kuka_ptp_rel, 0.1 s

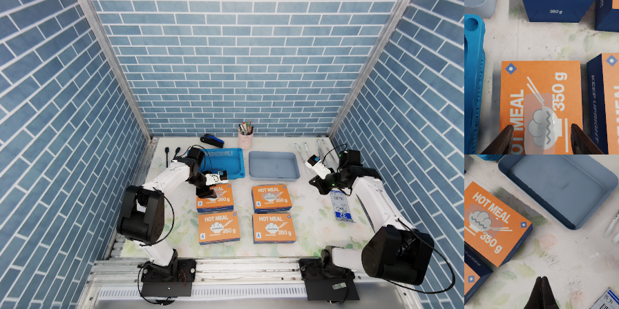R joints -11 74 59 -51 -27 -45, 301 -287 172, 44 36 -82, 64 -77 0, 0. L joints -15 95 67 -50 28 67, 302 141 110, 4 -50 -86, -100 -9 0, 55. Camera -131 69 876, 64 -1 -76, -1 -100 1

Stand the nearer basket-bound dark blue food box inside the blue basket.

R: PTP_REL {A1 1.68, A2 -0.89, A3 -1.13, A4 0.76, A5 0.27, A6 0.21}
L: PTP_REL {A1 0.99, A2 -2.69, A3 -2.73, A4 0.59, A5 0.28, A6 0.09}
L: GRIP(43.6)
